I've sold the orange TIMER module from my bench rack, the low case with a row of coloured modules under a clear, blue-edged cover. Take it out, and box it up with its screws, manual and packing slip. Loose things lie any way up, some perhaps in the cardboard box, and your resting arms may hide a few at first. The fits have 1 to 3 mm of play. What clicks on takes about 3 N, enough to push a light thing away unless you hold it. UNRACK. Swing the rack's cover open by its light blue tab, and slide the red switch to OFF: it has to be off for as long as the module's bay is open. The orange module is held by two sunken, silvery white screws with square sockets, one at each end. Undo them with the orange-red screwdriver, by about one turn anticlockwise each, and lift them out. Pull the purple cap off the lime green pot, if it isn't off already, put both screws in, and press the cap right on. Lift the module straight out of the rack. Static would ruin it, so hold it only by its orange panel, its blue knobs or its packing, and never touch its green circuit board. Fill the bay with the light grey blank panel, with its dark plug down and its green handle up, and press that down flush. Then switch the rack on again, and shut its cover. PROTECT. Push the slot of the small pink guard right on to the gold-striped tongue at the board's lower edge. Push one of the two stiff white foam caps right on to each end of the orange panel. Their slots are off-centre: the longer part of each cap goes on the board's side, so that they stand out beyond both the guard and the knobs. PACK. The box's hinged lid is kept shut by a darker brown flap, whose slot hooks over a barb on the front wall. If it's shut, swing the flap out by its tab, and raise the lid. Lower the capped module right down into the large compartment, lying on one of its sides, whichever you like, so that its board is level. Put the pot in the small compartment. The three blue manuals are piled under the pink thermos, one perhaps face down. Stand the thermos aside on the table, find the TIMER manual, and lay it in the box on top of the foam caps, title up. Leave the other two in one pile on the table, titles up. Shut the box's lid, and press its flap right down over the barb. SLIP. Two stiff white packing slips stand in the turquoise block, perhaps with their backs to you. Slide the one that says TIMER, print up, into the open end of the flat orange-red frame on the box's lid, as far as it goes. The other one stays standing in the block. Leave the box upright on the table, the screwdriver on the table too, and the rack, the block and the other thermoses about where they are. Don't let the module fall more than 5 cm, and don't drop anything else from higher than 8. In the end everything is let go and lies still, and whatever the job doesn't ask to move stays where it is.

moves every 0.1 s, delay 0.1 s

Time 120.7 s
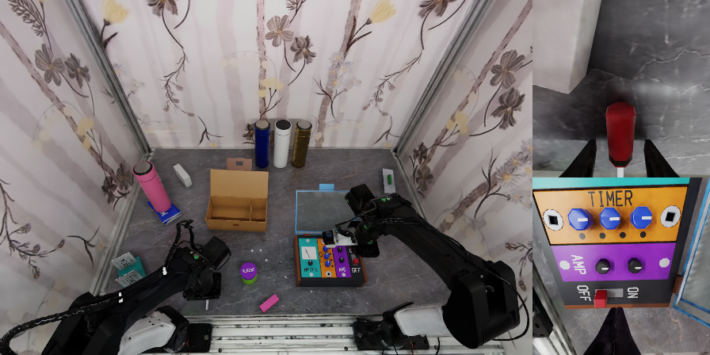C551 R570694332499600500504500600011 L457719307501600500600499506037

R511473506494528509519 L501490502501500501482
R504468507491535512500 L503480503502501500493
R494467507488539514500 L520466518512507500493
R488469507485541515500 L536456533522513500493
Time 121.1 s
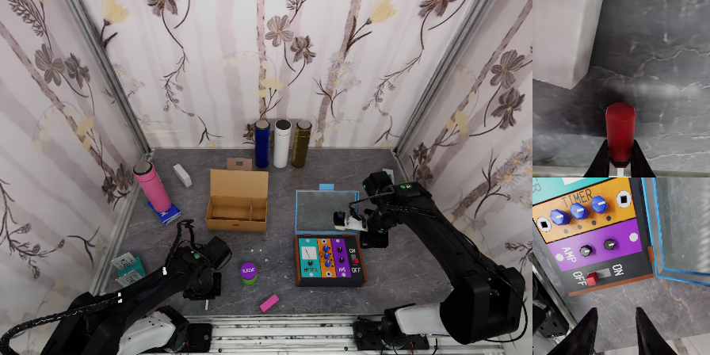C551 R574683338490599502536502593038 L458716308500600502600500504019

R483470507483542516500 L547451543529517500490
R481469508483544517500 L548451549532517501490
R478468510483545517500 L548452552534516501490
R476468511483545517500 L550450555536517501490
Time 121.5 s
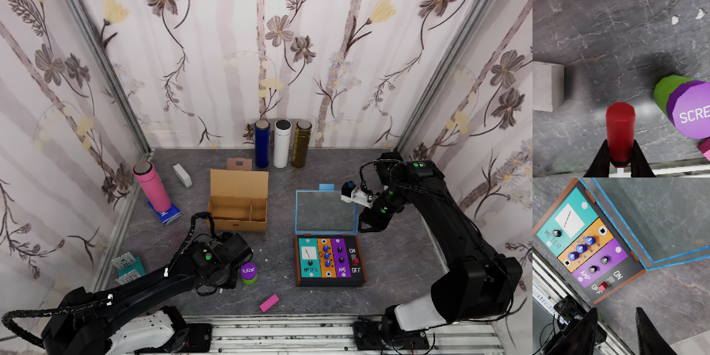C551 R571671343475597500569517570038 L473702319503596529598503482019

R473467514483545517500 L552447557538519500490
R472468516483546517500 L554444559539520500490
R470468518483546518500 L556441559539521500490
R468468520482546518500 L559439559540522500490
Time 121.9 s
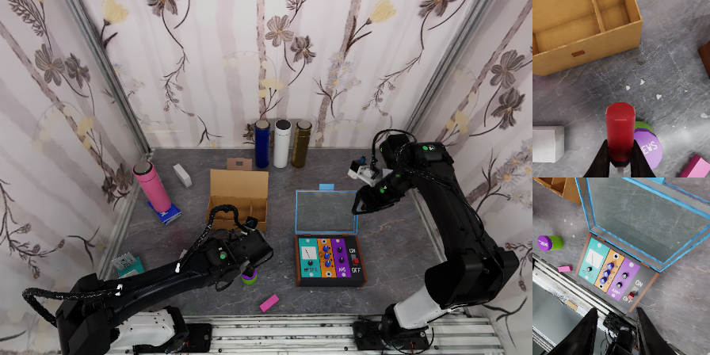C551 R564658349462592505588535533038 L488691333510582557593513464019

R465467523483546518500 L561435559541523499490
R462467525483546518500 L563432558541524498490
R457468527483546517500 L565428557542524498490
R454468531483546517500 L567423557542524497490
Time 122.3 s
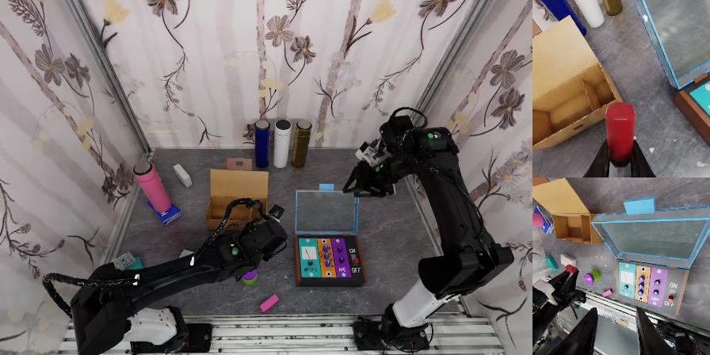C551 R556647356453587513588548494038 L502681346522564574583528451019

R453474532485541515500 L566420557543524496490
R454481532487536513500 L565416557544524495490
R469493525490525509500 L561418549541524494490
R484501519493517505500 L557420542539524493490
